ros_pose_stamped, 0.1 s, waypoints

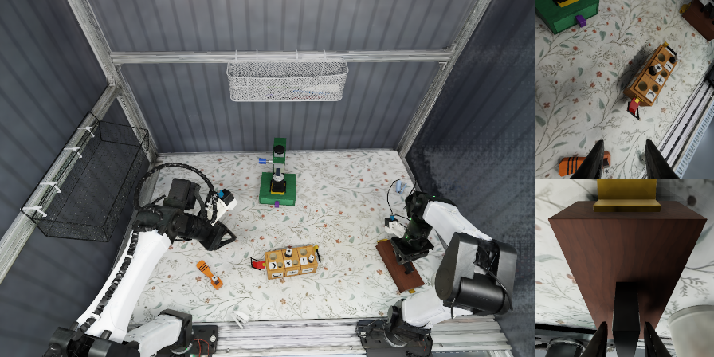R 194 -384 68, -21 -4 -98, 23 -97 -1, 33. L 222 165 216, 21 -58 -79, -70 -65 29, 35. Camera -122 54 880, 63 -1 -77, -2 -100 -1
right_pose: {position: {x: 0.1942, y: -0.3841, z: 0.0676}, orientation: {x: 0.988, y: 0.114, z: -0.108, w: 0.009}}
right_gripper: {position: 0.0329}
left_pose: {position: {x: 0.2216, y: 0.1648, z: 0.2157}, orientation: {x: 0.882, y: -0.338, z: 0.215, w: 0.248}}
left_gripper: {position: 0.0352}

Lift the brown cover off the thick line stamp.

right_pose: {position: {x: 0.1937, y: -0.3850, z: 0.0648}, orientation: {x: 0.988, y: 0.113, z: -0.107, w: 0.012}}
right_gripper: {position: 0.0330}
left_pose: {position: {x: 0.2211, y: 0.1649, z: 0.2161}, orientation: {x: 0.884, y: -0.335, z: 0.216, w: 0.246}}
left_gripper: {position: 0.0355}
